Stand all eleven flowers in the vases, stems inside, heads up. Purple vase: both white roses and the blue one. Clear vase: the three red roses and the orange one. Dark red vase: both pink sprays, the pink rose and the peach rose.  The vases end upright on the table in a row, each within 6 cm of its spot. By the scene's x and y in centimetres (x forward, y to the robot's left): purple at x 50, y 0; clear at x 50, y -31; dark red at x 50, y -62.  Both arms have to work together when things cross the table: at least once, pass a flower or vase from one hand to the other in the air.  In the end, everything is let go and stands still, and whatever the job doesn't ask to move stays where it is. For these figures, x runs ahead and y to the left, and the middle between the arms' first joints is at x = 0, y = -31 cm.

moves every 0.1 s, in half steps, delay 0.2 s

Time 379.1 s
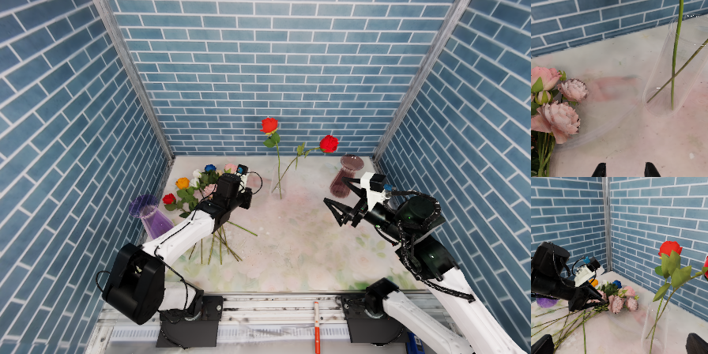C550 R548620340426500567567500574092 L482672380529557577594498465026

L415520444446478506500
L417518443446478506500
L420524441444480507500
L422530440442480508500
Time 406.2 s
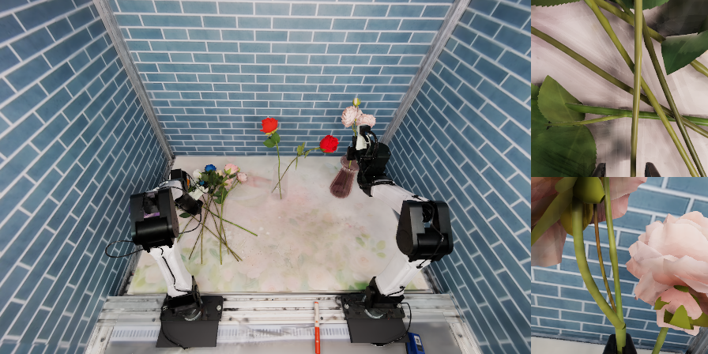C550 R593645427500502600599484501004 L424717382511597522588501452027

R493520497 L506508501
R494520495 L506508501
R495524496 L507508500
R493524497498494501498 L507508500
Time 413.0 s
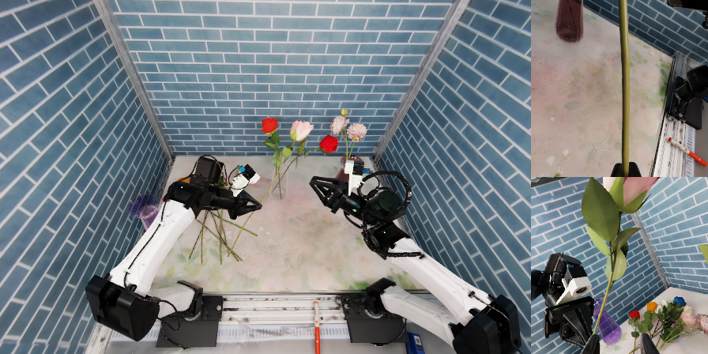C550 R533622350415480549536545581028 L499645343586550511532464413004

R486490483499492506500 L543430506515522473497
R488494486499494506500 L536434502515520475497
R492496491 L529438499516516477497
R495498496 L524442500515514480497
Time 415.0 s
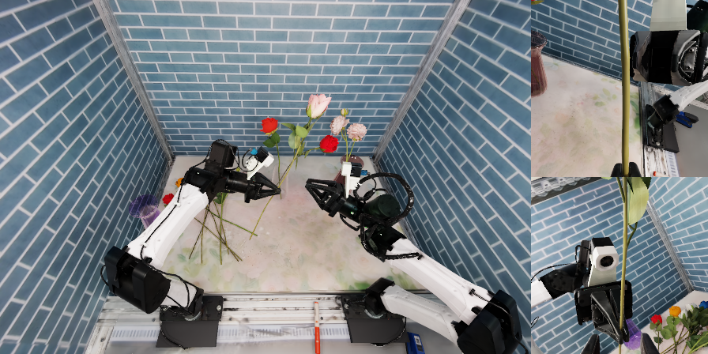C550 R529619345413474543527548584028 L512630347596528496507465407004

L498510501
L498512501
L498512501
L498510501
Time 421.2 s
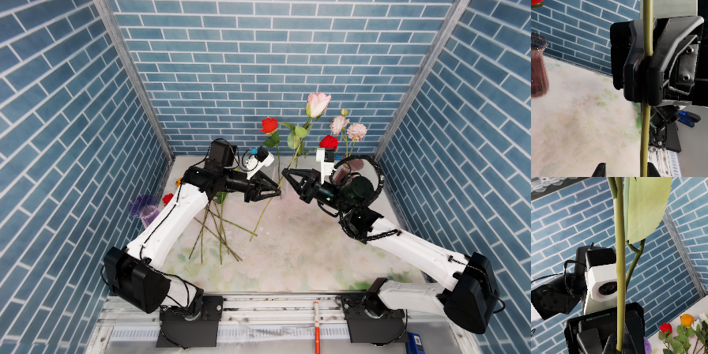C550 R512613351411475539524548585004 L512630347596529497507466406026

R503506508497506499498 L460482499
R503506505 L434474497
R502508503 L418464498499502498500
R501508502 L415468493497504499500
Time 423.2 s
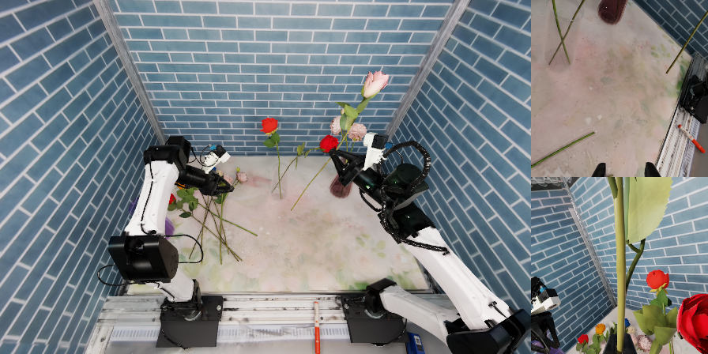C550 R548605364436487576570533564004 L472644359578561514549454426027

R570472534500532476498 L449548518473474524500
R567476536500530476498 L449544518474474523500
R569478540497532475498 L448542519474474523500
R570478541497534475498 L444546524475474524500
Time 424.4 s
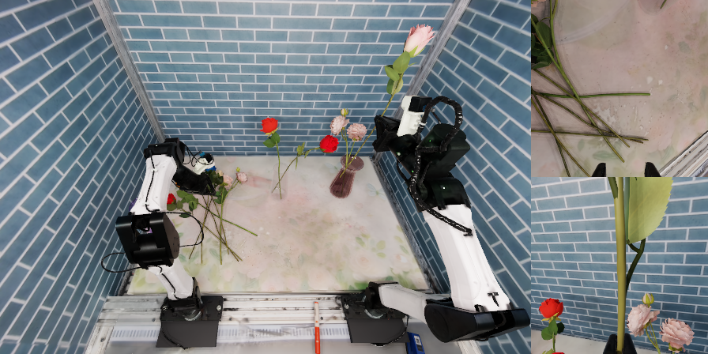C550 R579588381478495598597507522004 L451665369548587512584460463027

R547498572499528481498 L445538519480474524500
R545496578500526483498 L446538520480474524500
R538500586501520484498 L443548523478474525500
R529498587504516488498 L438556523477472526500
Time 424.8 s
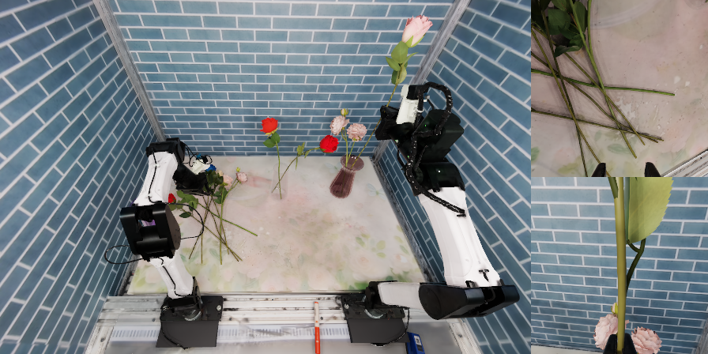C550 R586587392492498600600498508004 L444672372537593508591466476027

R521492576506510491498 L442554521480474524500
R515490560508506494498 L448560517483476521500
R511488544509504496498 L458558512486480519500
R510484535509502496498 L465560510489482515500
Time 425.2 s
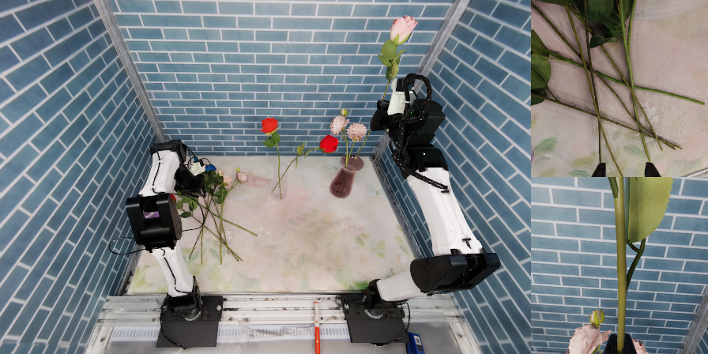C550 R590591405499501600600493501004 L437680376526597502596475488027

R509482530509502496498 L471560503486484512500
R507484527508502497498 L474554501487486509500
R508486519506502498498 L478546500490490507500
R508486512506502498498 L483540497492492506500
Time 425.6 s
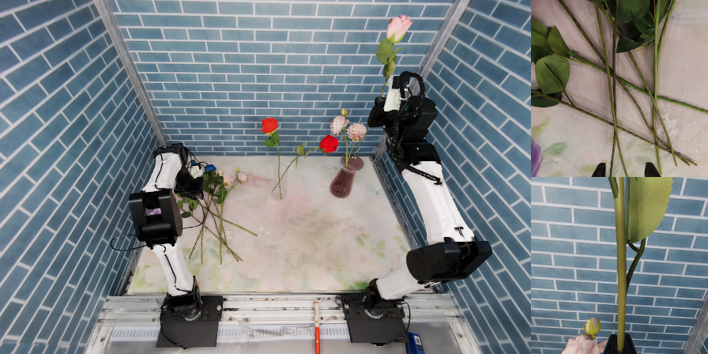C550 R590591410500499600600493500004 L433688378519598501598481495027

R507486507506500498498 L488536494492494503500
R505486507505500497498 L490532492492494503500
R505488507 L490530492491494501500
R505488507 L492532491491494501500
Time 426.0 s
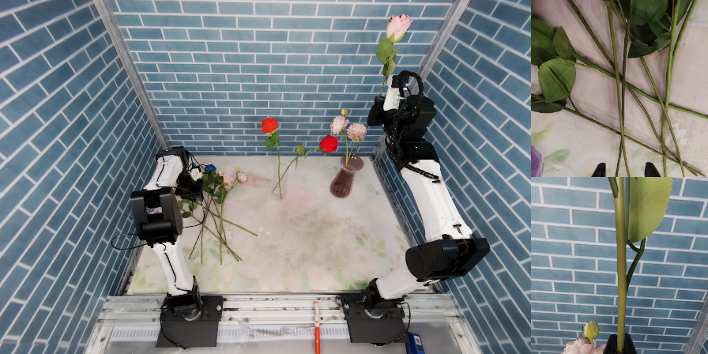C550 R590591411501499600600493499004 L432692379517599501598483497027

R505490507 L492530491491494501500
R503496505 L493526490491496501500
R501500504 L492518491491496501500
L492516491491496501500
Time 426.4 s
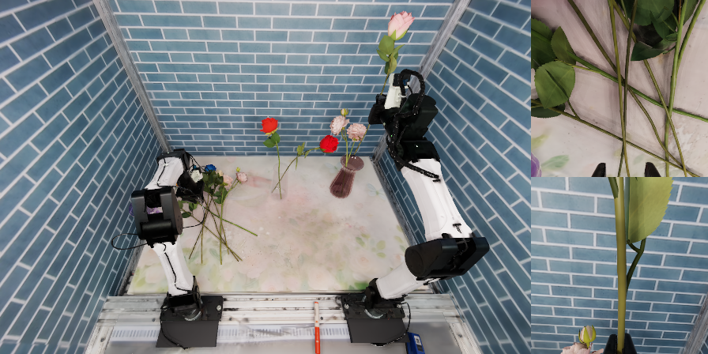C550 R591590412501497600600492498004 L432695379517599501599483497027

L492514488491496501500
L492514488491496501500
L494512487491496501500
L496508488493496500500
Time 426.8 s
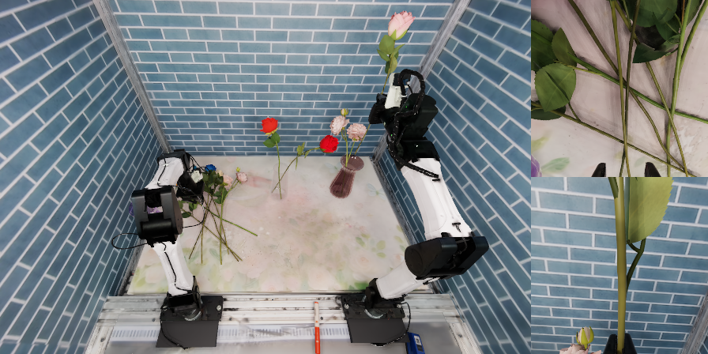C550 R591590412502497600600491498004 L431696379517599501599484498027

L499504491
L501500494
L502500496
L502500496
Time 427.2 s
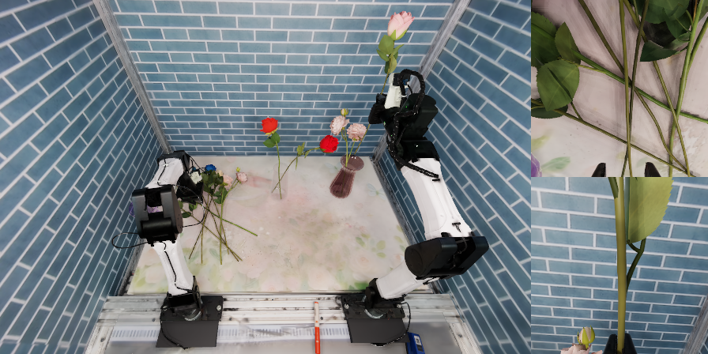C550 R591590412501497600600491499004 L430697379516599499599484500027

hold
hold
hold
hold
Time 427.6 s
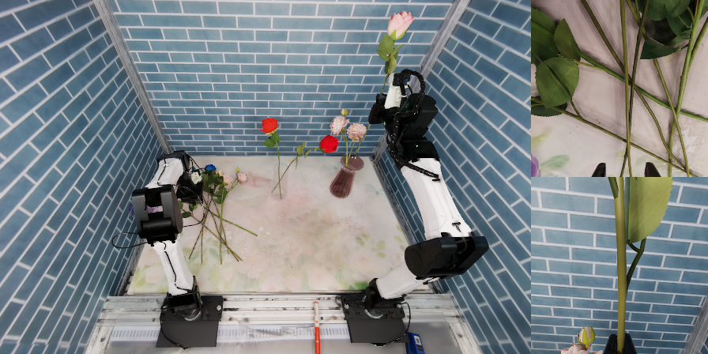C550 R591590412501497600600491499004 L430697378516599498599484500027

hold
R499516503502502499498 L503508501
R502532506 L504518502503500501500
R501564512 L506524501
R501582509498502497498 L508526504
R502556499 L506514513508498502500
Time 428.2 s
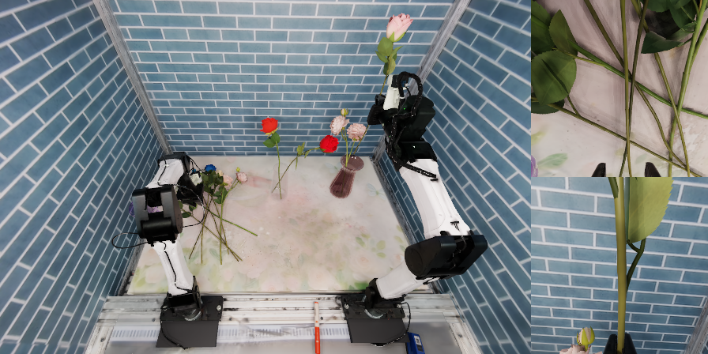C550 R591593414501497600600491499004 L431699376517599496599483501027

R503542493504502499498 L506514515508498502500
R503534491508502502498 L506516515508498502500
R503532491506500501498 L506516513508500502500
R505546497502500503498 L508520512508500502500
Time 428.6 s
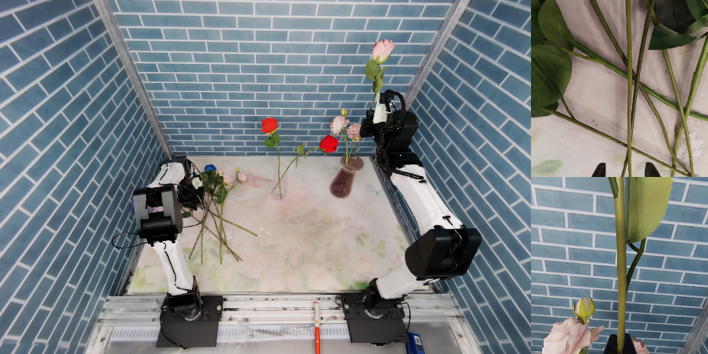C550 R591608417501502600599490499004 L431703376517599496599483503027

R507554500502500506498 L511520512508502502500
R504554499500500507498 L510516515508502502500
R508562502498498511498 L511514516508502502500
R513564505497496517498 L510518515508502502500
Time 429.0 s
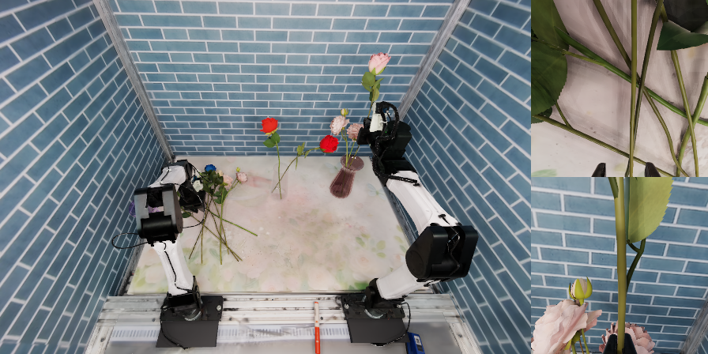C550 R592618418502503600600490499004 L431707375517599495599484504027

R515560507497498517498 L509518513506502501500
R515574511494498519498 L509518513506502501500
R514582513492496520498 L509518513506502501500
R511572509492496520498 L509514513506502501500
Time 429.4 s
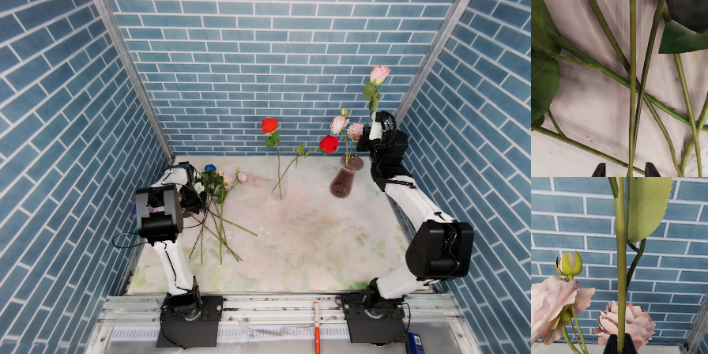C550 R595626418501505600600495499004 L432710375516599496599484504027

R511576509491496518498 L510516510506504501500
R508572509493498517498 L509516513506504501500
R506558505496498515498 L510514510506502501500
R506562505495498513498 L508512512
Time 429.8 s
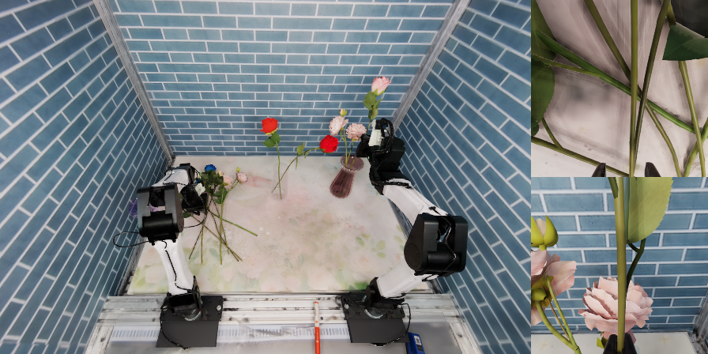C550 R598637420500510600600503499004 L432712375516599496599484504027

R505554504495498513498 L508508512
R504552502495498511498 L508508512
R501546502495498511498 L508506512
R500544500494500509498 L507506510
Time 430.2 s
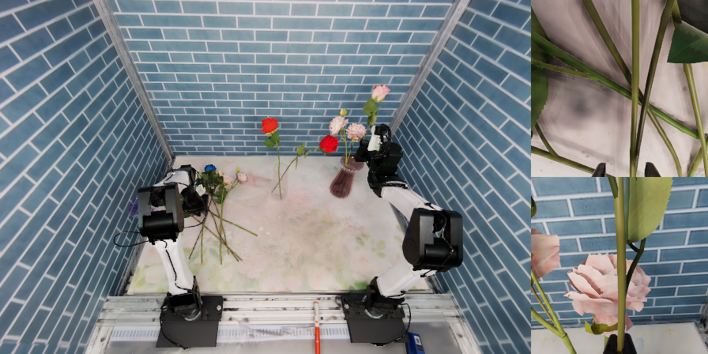C550 R599645422499512599600507500004 L433714375516599497599484504027

R499540498496500508498 L507506510
R501538497495500506498 L508506509
R502538496495500506498 L508506509
R503538498493500507498 L508506509
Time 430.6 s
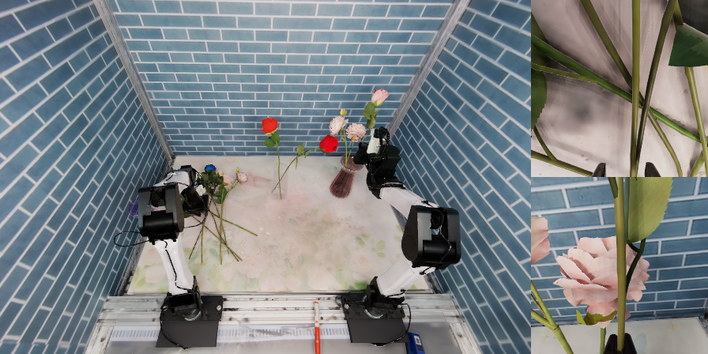C550 R600649422499513599600510500004 L433714375516599497599484504027

R502540496493500507498 L507506510
R501540497492500506498 L507506510
R498534497493500505498 L507504510
R498528497495500503498 L508502509
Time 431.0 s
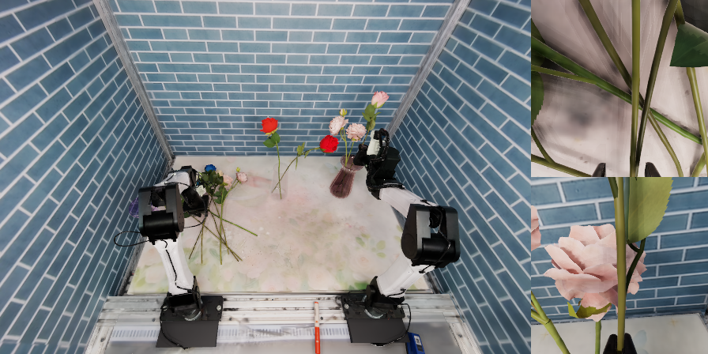C550 R600651423499514599599511500004 L433715375516599497599484504027

R498524494496500505498 L507502507
R498524494496500505498 L507500507
R498524494495500503498 L506500508
R498522494495500503498 L503498508
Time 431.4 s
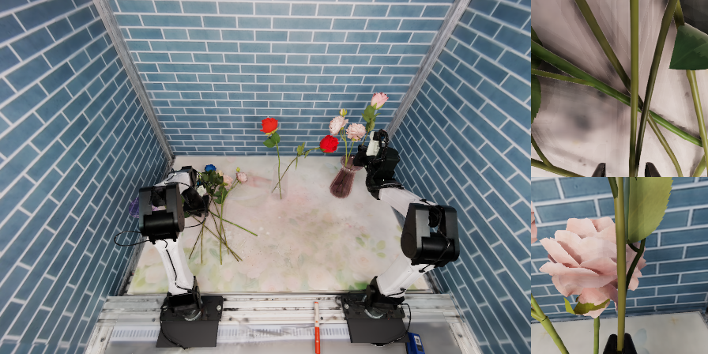C550 R600652423499514599599511500004 L433716375516599497599484504027

R498518497 L501498504
R499512498
R499506498
hold
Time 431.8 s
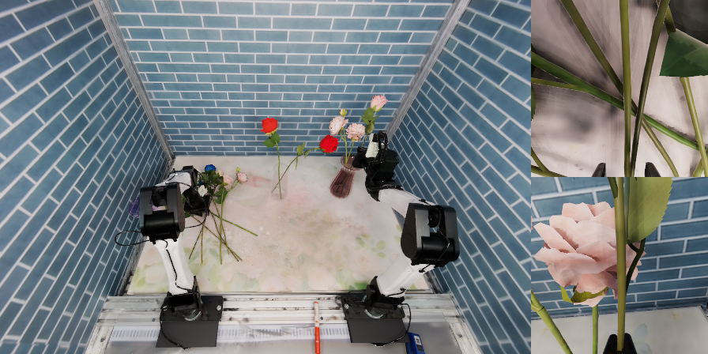C550 R600654422499516599599513499004 L434716376516599498599484503027

hold
hold
hold
R500498500500500500526 L500498500499502498474
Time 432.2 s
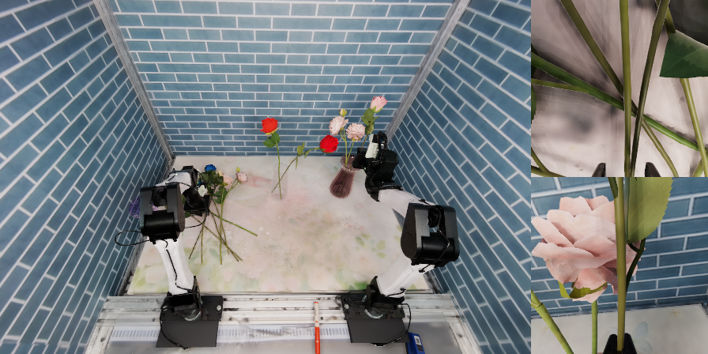C550 R600655422499517599599513499004 L434716376516599498599484503027

R498498501500500500526 L500498500499502498474
R500498500500500500518 L500498500499502498491
hold
hold
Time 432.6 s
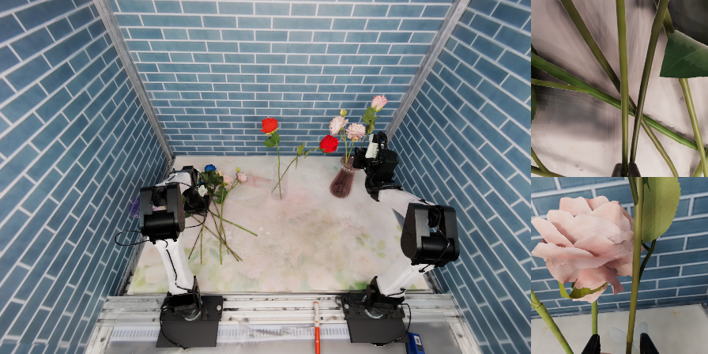C550 R600655422499517599599513499028 L434716376516599498599484503004

L499498503
R500494478 L499474503
R500490458 L499452503
R499482432 L501426502
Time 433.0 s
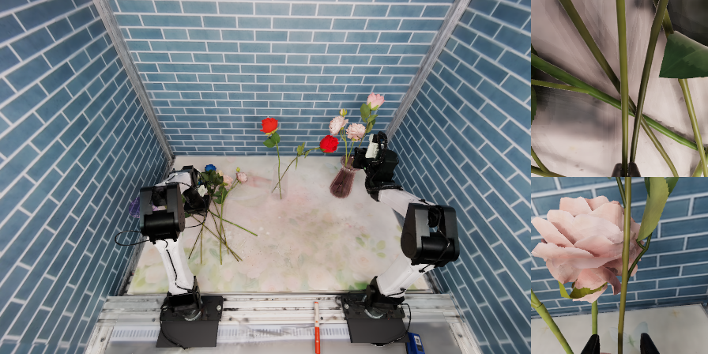C550 R600655422499517599599513499028 L434715376516599498599484502004

R498464416504498499500 L502410496500500500498
R497456412504496499500 L503396491
R498470433 L504410488
R484480438502492499500 L514408488509496503498
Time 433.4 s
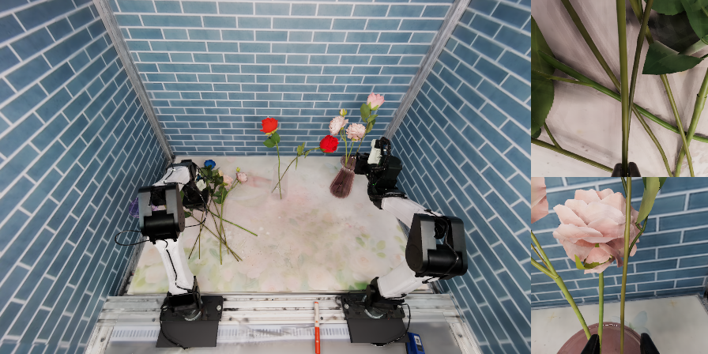C550 R600654412498517599599513500028 L434707378516599498599484502004

R471488437499486498500 L523408487513494505498
R462486424499482498500 L530398491518492509498
R468480440501484497500 L522416497516494509498
R460476442502482496500 L524426503521490510498
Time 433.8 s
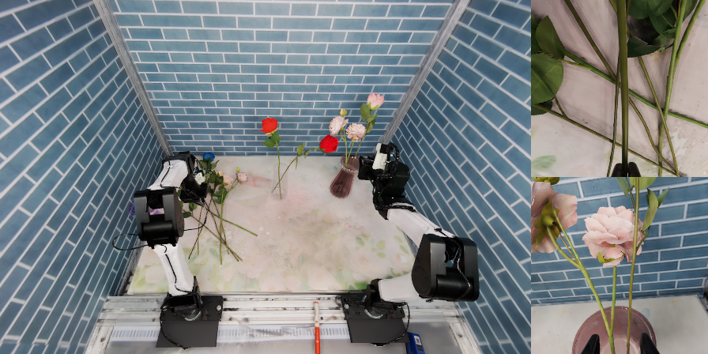C550 R598650402494514599599514504028 L436695377515599501599485502004

R450484442499478496500 L526440502525486512498
R442488433499474496500 L534438503529484514498
R449490448499478496500 L525450505525486512498
R449486448499476496500 L516450509528486512498
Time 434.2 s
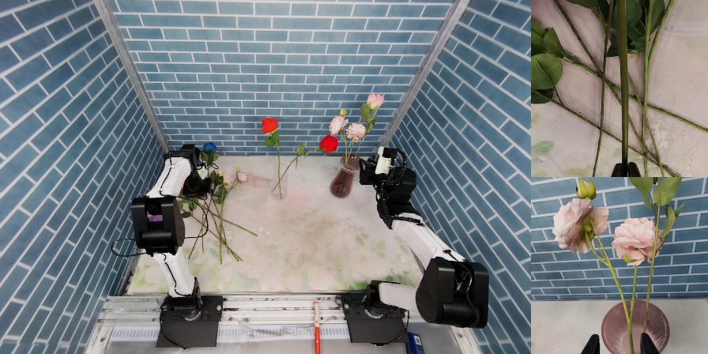C550 R593644393486511598598513512028 L441685377511599510599489502004

R447490444498476494500 L507452507531484513498
R439488433498472494500 L508444504535482515498
R450492445500478493500 L507448507532486512498
R451492447500478493500 L496442508534484513498
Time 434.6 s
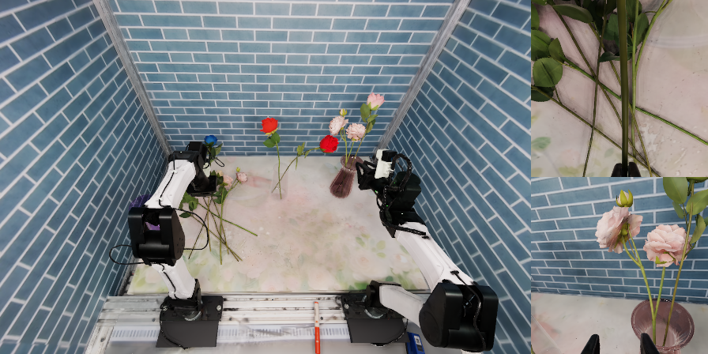C550 R585640385475508597596513524028 L445679377505598521600493505004

R448498443498476494500 L485444503535484515498
R440496435498472494500 L482436498537484515498
R454494447498478494500 L486444500532486512498
R454494447498478494500 L477436499535486512498
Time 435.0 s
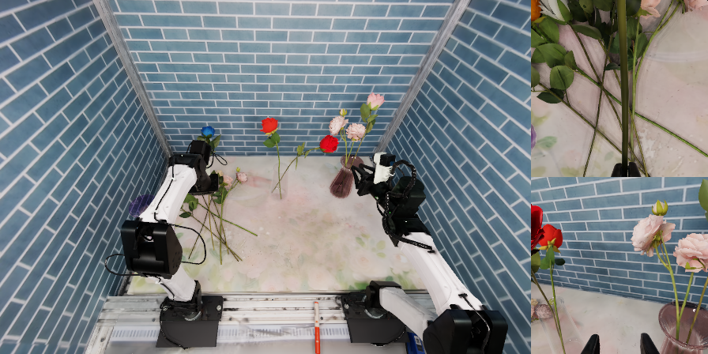C550 R577635376464505593593511535028 L446672376499595533600499508004

R451496444498478494500 L469438494536484514498
R442486433500474493500 L465430488537484515498
R455486446501480494500 L472438495534486513498
R458486446501480494500 L465432495535486512498
